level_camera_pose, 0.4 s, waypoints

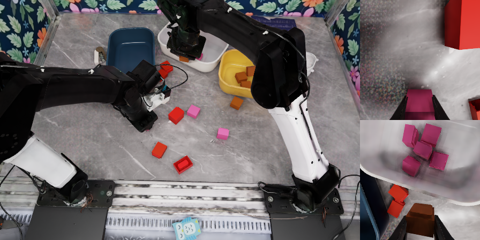R 14 589 562, -5 94 34, 95 15 -27, 34. L -108 672 354, 13 98 11, 67 0 -74, 31. Camera 693, 0 88 48, 100 0 0
R503647390495594534595515473034 L473668339513598511567500426031

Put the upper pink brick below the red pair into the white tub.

R517638389497593536595514473019 L474658340514598512568500426019
